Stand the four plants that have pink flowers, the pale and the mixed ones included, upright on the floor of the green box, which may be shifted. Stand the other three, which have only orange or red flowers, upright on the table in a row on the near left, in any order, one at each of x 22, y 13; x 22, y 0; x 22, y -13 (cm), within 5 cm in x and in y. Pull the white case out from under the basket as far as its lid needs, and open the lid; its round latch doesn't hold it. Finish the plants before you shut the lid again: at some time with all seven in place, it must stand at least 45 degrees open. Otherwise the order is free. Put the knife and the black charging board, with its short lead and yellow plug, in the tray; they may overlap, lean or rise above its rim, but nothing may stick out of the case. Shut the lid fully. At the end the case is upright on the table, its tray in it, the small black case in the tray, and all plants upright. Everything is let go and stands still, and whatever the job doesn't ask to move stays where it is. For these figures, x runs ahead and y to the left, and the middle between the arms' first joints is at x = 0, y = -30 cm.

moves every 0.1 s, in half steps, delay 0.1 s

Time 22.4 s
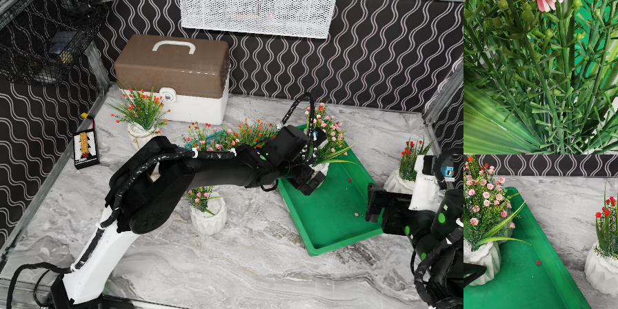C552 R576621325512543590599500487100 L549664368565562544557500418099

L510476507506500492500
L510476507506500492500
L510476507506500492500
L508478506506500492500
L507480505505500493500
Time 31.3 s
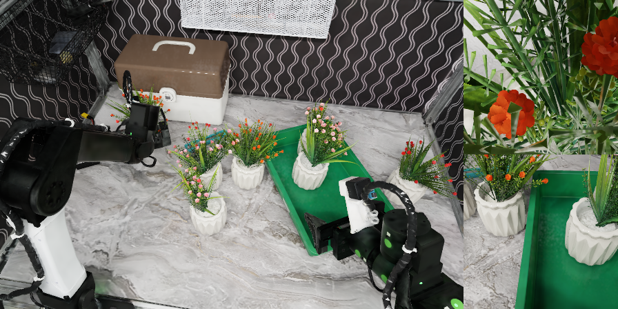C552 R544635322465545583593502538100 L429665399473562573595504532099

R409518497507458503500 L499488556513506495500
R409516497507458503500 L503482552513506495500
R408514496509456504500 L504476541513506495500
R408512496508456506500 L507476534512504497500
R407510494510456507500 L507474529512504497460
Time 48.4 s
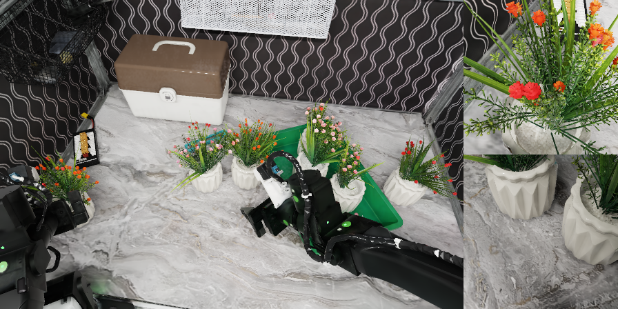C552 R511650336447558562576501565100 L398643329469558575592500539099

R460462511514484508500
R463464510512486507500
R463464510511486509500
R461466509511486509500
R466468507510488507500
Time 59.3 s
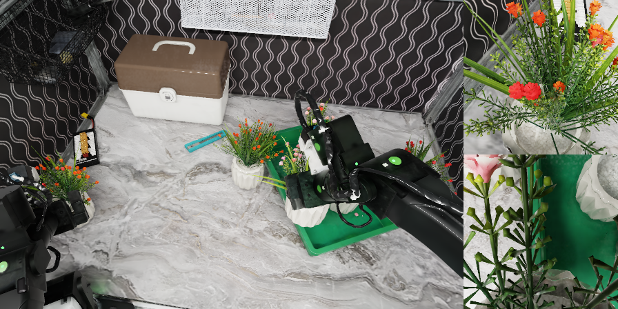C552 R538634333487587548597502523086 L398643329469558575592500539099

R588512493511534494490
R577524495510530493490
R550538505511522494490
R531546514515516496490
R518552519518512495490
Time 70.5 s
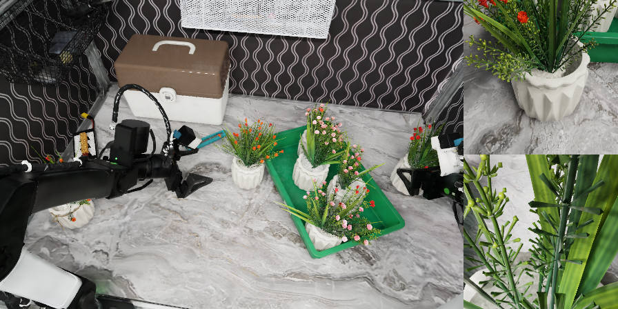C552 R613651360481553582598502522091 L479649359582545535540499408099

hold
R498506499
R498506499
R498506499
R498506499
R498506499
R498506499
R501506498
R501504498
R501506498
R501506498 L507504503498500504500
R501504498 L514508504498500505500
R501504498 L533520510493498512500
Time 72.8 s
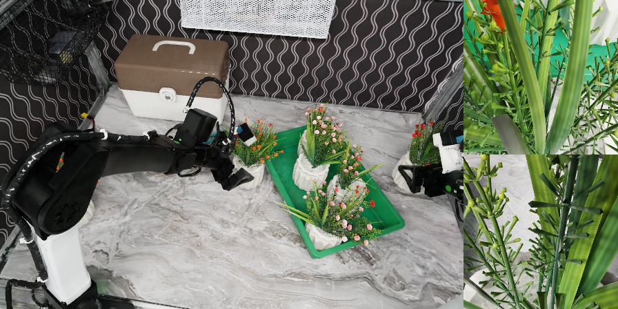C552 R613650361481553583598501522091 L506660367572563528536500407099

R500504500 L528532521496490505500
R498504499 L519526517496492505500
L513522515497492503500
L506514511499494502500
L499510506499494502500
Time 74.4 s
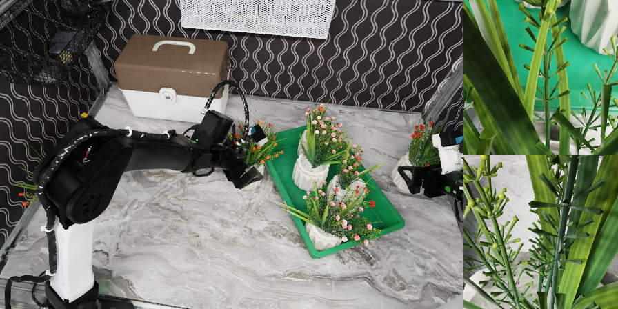C552 R613650360481553583598501522091 L511664370569567528539498408092

L469402491
L480408496507502494490
L490428498508502492490
L496442498508504492490
L499444502510504493490
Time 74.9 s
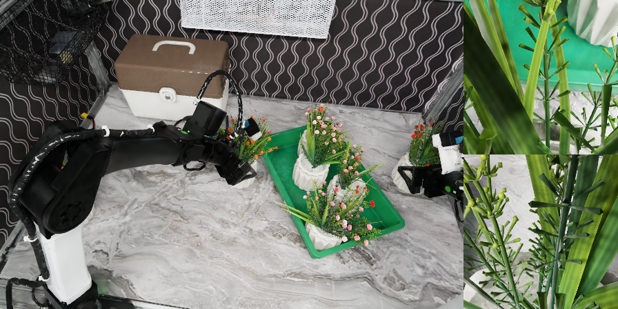C552 R613650360481553583598501522091 L506658368567570527541496409092

L501440503510504491490
L502440505511504490490
L502438505513504490490
L504440506513504490490
L505454504510504491490
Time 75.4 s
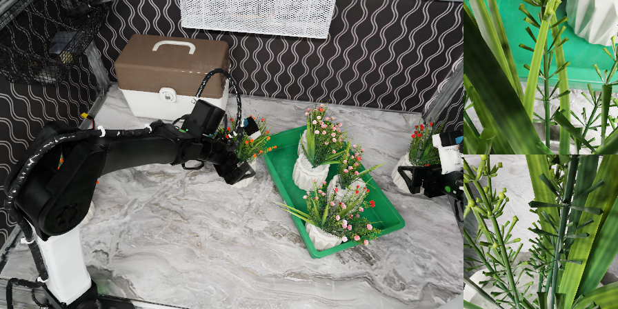C552 R613650360481553583598501522091 L506655367567569528541497409092

L505476502504502495490
hold
L503508499
L500508500
L500508500
L500508500
L500508500
L500508500
L500508500
L500508500
L500508500
L491506496498498499490
L482508492498494499490
L453508482498486499490
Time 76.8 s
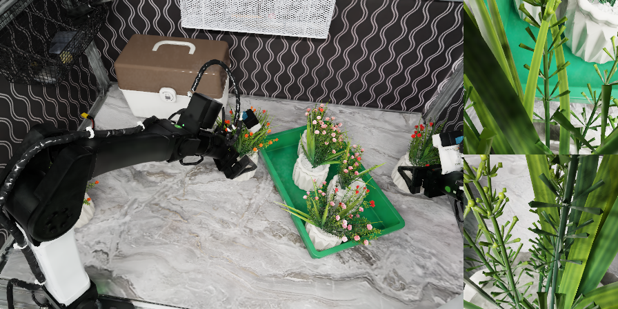C552 R613650360481553583598501522091 L506650368569566530540499408092

L429504473500476500490
L421490472503472499490
L419472480508470497490
L419470486511468496490
L413482484508466497490
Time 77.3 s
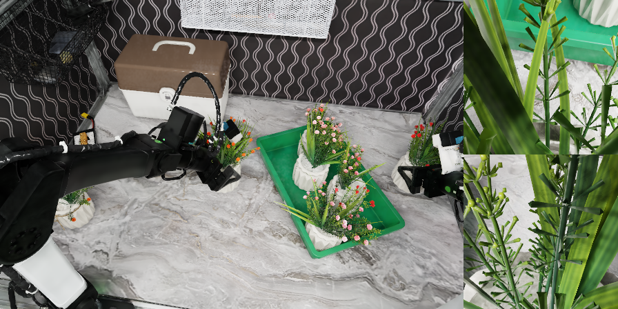C552 R613650360481553583598501522091 L494652361565568535550497414092

L410490480507464499490
L409494477504464500490
L411494478504466500490
L409494477504464500490
L407498474504464502490
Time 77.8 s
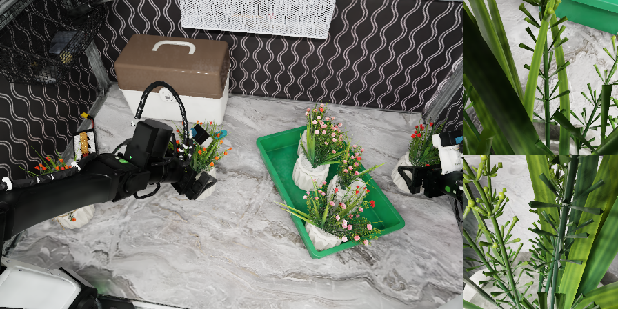C552 R613650360481553583598501522091 L477650356558566548566498425092

L406506471501464503490
R494484499500498500490 L404510469498464504490
R487470499500494500490 L403516468496464505490
R482458496500492500490 L402518463496466505490
R471428496503488499490 L401520463496464505490
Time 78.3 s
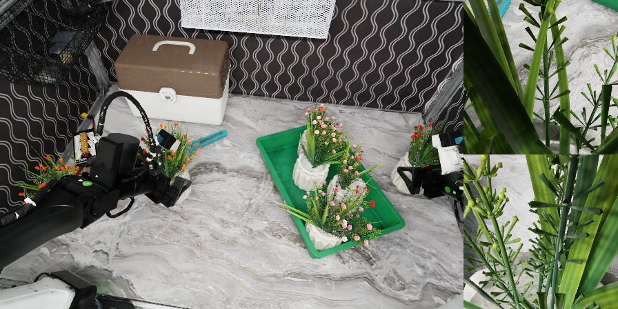C552 R612651360480554582598503522091 L461647351548563561579499439092

R463398499505484498490 L401524461493462506490
R454380499508480497490 L406526461493462506490
R446380498507478499490 L406528461491460505490
R438392492504476502490 L403530457491456505490
R430404486500478504490 L403534457489452504490
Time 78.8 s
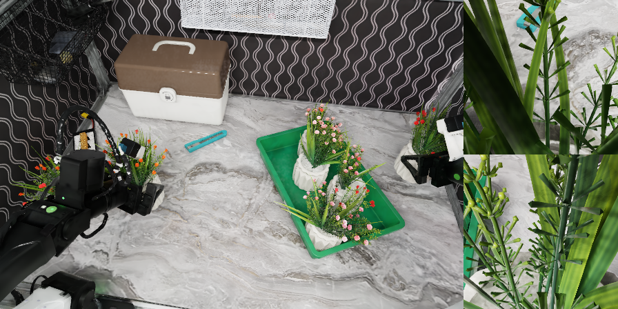C552 R608637360476554581596500528091 L444646345534562571591499458092

R427406483500478504490 L405540458489450504490
R421404480500480504490 L426554465489458506490
R419402480502480505490 L444566473487468505490
R418404479503482503490 L459568480489476504490
R415410475502484505490 L469566486492482503490
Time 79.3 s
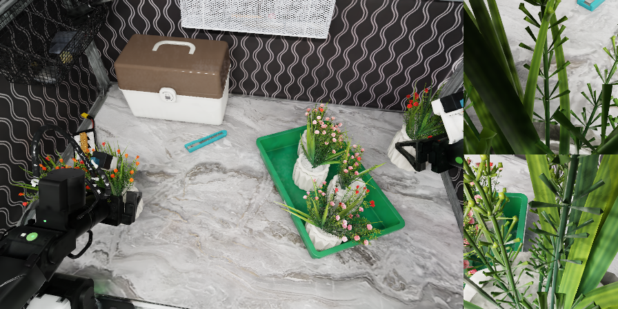C552 R597623359468554578593500538091 L431651340517563576598498480092

R413416475500486504490 L477558492497488503490
R415420475500490504490 L484548502503490503490
R413430475 L488530508507492503490
R413440475 L491518511507492503490
R416446476 L491510511507494503490
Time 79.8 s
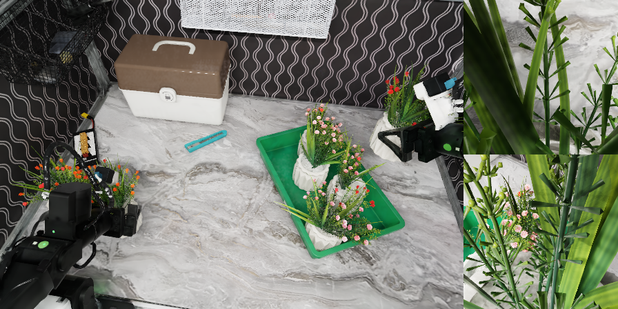C552 R581611357460553575589501546091 L429662337514567573599498484092

R418462477499508502490 L489508510507494503490
R420478478497512503490 L489510506505494504490
R422490479497516503490 L492512503503496503490
R428494484500518500490 L492510503503496503514
R434494491504522500490 L490510502503496503510
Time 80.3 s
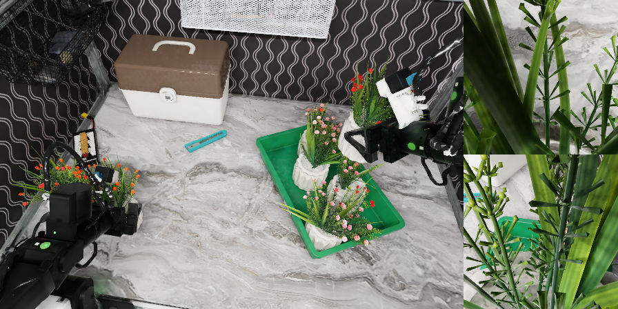C552 R561608352459555573588502548091 L429661338514565574599498484092

R437496494507524499490 L491502496500496504509
R438494497509524500490 L489502486496496505500
R442492498511524500490 L489482471494496504500
R443490501513522501490 L487466459489496504500
R443490501514520502490 L487446450489496504500
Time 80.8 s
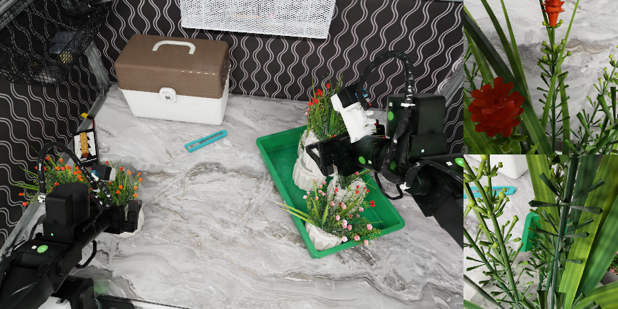C552 R543613348463559572589502545091 L429657339513561578599498485099

R443490501514518502490 L487444446485496504500
R442490503514516504490 L490468449478500506500
R440490502515514505490 L493486456473502506500
R438494506515512505490 L505496483468512508500
R436504507514510504490 L516496507462522512500
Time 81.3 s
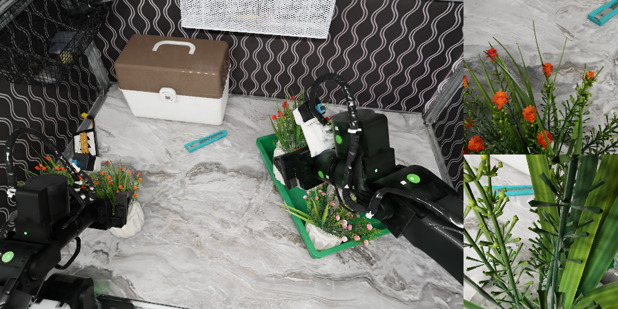C552 R527618344463558573589500545091 L428641335513559580599499485099

R435508508511508505490 L527496534461532513461
R433506508511506505490 L534494546464540512461
R432504505512502507490 L539494550470544513480
R430504504512500507490 L542492554473546512500
R429508503512498507490 L543492552475546513500
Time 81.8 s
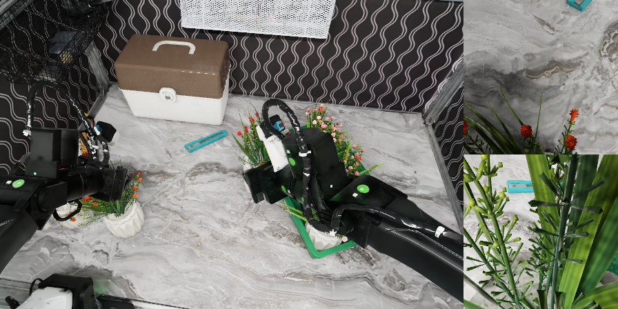C552 R511625341460559570587500549091 L433638347521574563594502467061

R428508505512496507490 L544494550477548512500
R427510503512494507490 L545496546482546507500
R427510503514492508490 L548504541486546502500
R423510501513490510490 L549518537490544498500
R421510500513488510490 L549526537492542494500
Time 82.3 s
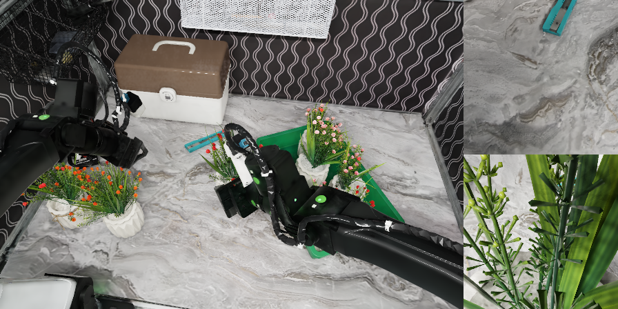C552 R496633338454559566582500558091 L440635363531580552583504445061

R421510500511486509490 L550532544495542491500
R418510499511482509490 L551532553500540491500
R415510495510480511490 L552532556502538490500
R413508494510478511490 L552534556502538490500
R408504495512478512490 L551534558502538490500
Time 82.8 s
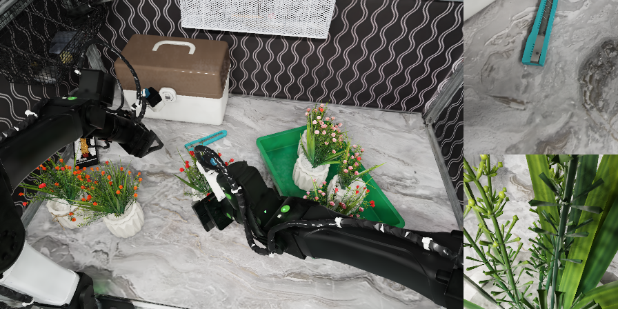C552 R483644335446560559574500567091 L447642375544578543569501428061

R406500496512476512490 L554536557502538490500
R402494498513476515490 L552538551500536489500
R400488499514476517490 L551540547500534489500
R400488499514478517490 L543532532498528490500
R402490498514478517490 L535526515494524493500
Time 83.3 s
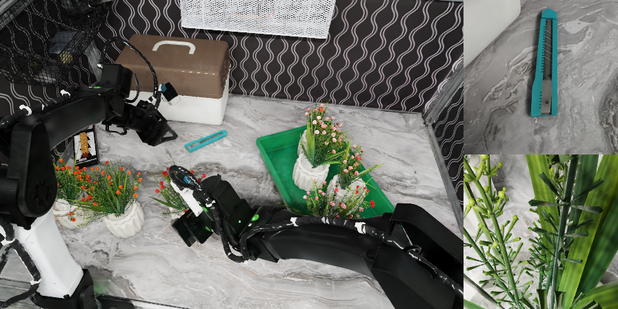C552 R469655331438561549563501577091 L455649390555574538555502417061

R425480502513484515490 L525516498493516495500
R439478504513488515490 L518510488491512496500
R448478508513490515490 L513514480488508497500
R454484510513494515490 L512514479488508497500
R463492510511496514490 L512518479486506496500
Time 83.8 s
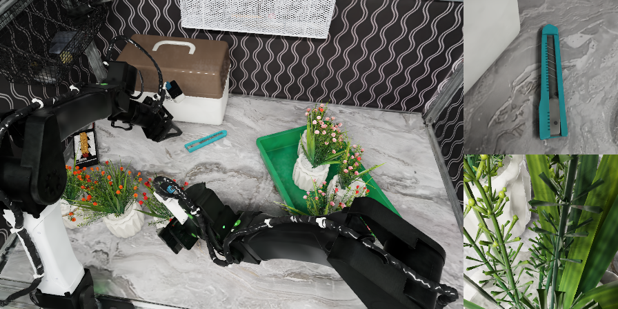C552 R460661329433560544556502583091 L457650393559572537550504413061

R470492509510498513490 L512518479486506496500
R476490509510498511490 L509518480487504499500
R479490508509498510490 L505514483489504500500
R484496506509500509490 L501508487494502499500
R487500505508500508490 L501502494
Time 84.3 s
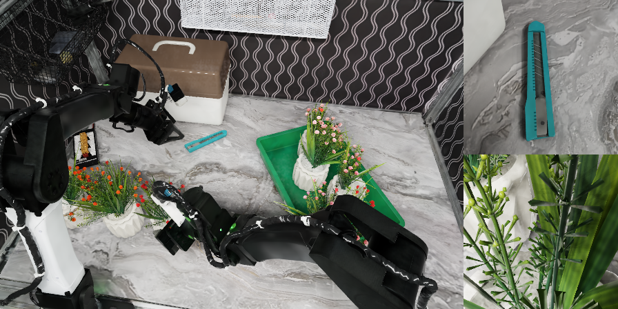C552 R457664330431557544554502584091 L459652391560573532548499412061

R489504504507500505490
R490510502505500504490
R493510501
R496510500
R496510498
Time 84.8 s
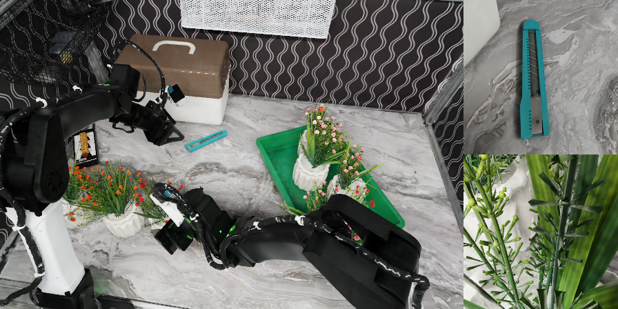C552 R456664331429554545554502584091 L459652390561573531547498412061

R497510497
R499510497
R499510497501500498514
R499508497501500498510
R501508498502500496509
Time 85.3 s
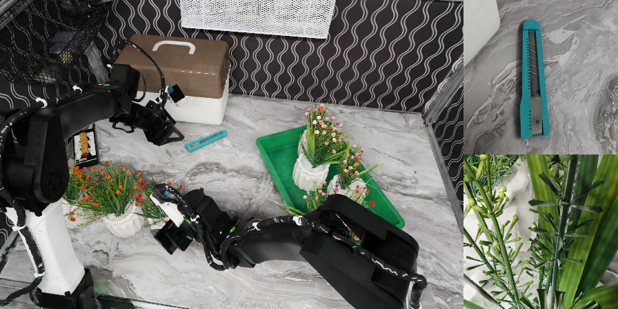C552 R455664331428553545554502584095 L459652390561573531547498412061

R503510499
R504510500
R506508501
R504506500
R504506500
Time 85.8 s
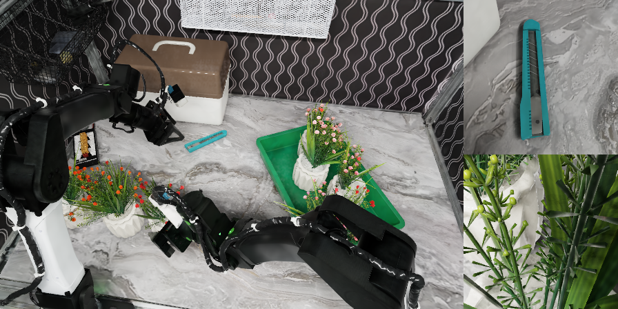C552 R455664330428553545553501585100 L459652390561573531547498412061

R504506500
R504506500
R504506500
R503504499
R503504499
hold
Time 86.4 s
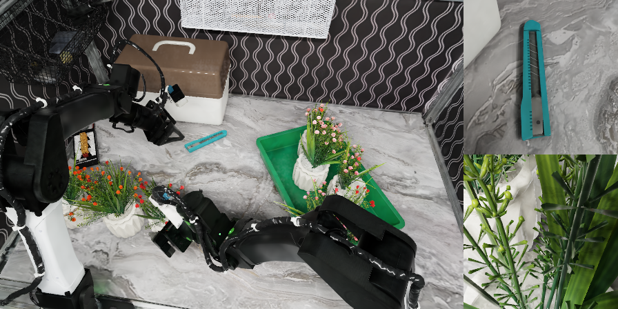C552 R455665330428553545554501584100 L459652391561573531547498412061

hold
hold
hold
R508494497 L507506505499498502500
R515490491 L514510508497498503500
R533474480 L534520522494496508500
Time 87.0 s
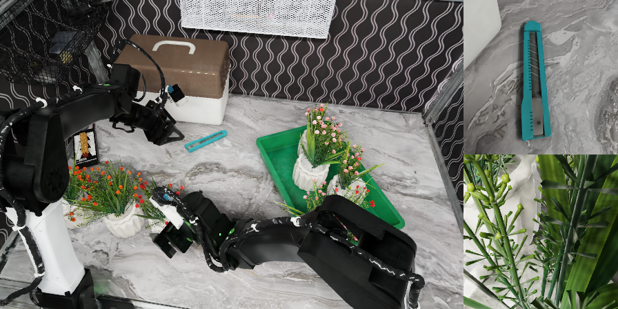C552 R456666330429555545554501584100 L459652391561573531547498412061

R543448473 L550530535493494512500
R550418470503500508500 L561540549491490516500
R549402469506500511500 L561546551490488517500
R554408471506502511500 L553550549490484517500
R560424472505504509500 L545552546490484517500
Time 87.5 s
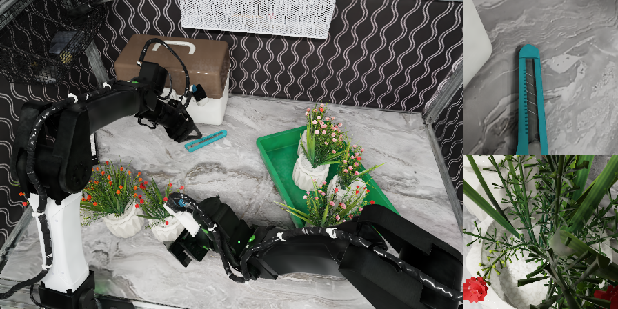C552 R466660323430556544554501584100 L472657397556577529547499412061

R563436475503506508500 L526554531489486515500
R566436479503508508500 L511554520491488511500
R569434482505510509500 L498558510492490508500
R572430486504512511500 L491560509495492507500
R574432487504512511500 L493558510498494504500
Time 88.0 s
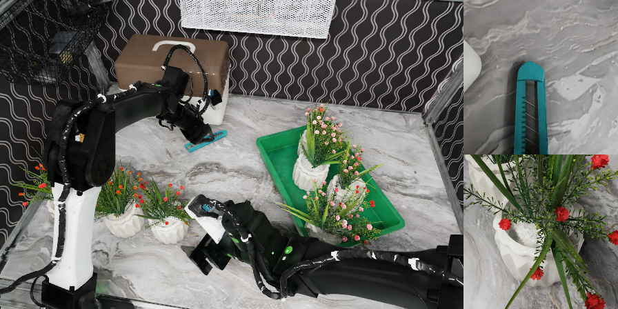C552 R479650317429552547555500583100 L478666401550582528551498414061

R577436490504514511500 L493558506498496504500
R577442488503514508500 L494550504
R578446486501514507500 L495540507
R578446486501514507500 L495530507
R579450485501514507500 L495524507
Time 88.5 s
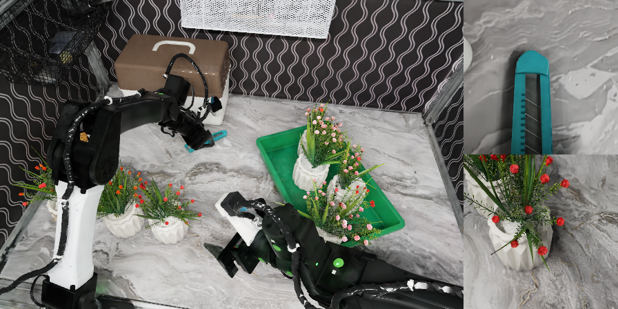C552 R493637313429546554560499580100 L478672401550582528551498414061

R579454485500514504500 L494524504498496504500
R580456483500512504500 L495524502496496505500
R577460484498512504500 L493524501496496505500
R571464483498512504500 L493524501496496505500
R555476485497508501500 L496520500
